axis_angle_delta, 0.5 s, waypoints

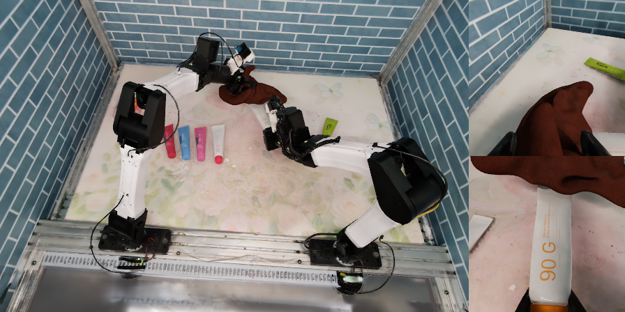R 361 -80 95, 70 32 -64, 42 -91 0, 28. L 519 -5 172, 35 -84 -41, -93 -38 -2, 55. Camera -180 18 830, 51 2 -86, 6 -100 2

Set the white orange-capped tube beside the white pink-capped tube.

right position: -0.3 -0.2 -0.4; rotation: -0.61 0.79 0.01 0.9; gripper: 1.0
left position: 3.9 1.6 3.4; rotation: 0.20 0.80 -0.57 3.7; gripper: 3.2
